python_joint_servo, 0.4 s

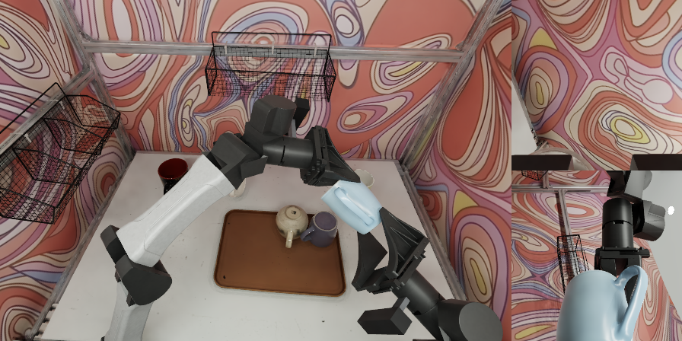R joints 5 16 24 15 -38 -75, 214 -214 351, 66 68 31, -20 -23 95, 74. L joints -47 119 140 -38 35 -65, 266 -171 406, 12 -96 -24, -24 -26 94, 8. Camera -85 -11 790, 69 5 -72, 6 -100 -1
right.servo_j([0.091, 0.282, 0.417, 0.267, -0.671, -1.300])
right.gripper.move(0.074)
left.servo_j([-0.816, 2.070, 2.439, -0.668, 0.612, -1.129])
left.gripper.move(0.008)

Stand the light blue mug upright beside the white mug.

right.servo_j([-0.122, 0.204, 0.382, 0.298, -0.864, -1.176])
left.servo_j([-0.815, 2.069, 2.437, -0.660, 0.611, -1.129])
left.gripper.move(0.000)
